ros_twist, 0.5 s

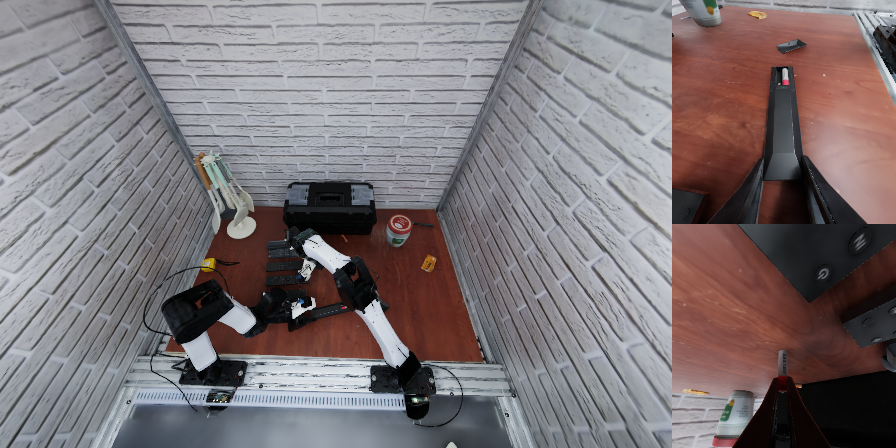R 413 -27 47, 32 -29 -90, 64 77 -1, 9. L 199 3 13, 23 -81 -54, -96 -27 0, 41. Camera -112 -102 932, 63 2 -77, 3 -100 -1

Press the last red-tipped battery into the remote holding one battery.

right_twist: {linear: {x: -0.052, y: -0.032, z: 0.048}, angular: {x: 0.30, y: 0.19, z: -0.13}}
right_gripper: {position: 0.000}
left_twist: {linear: {x: 0.000, y: 0.000, z: 0.000}, angular: {x: 0.00, y: 0.00, z: 0.00}}
left_gripper: {position: 0.030}
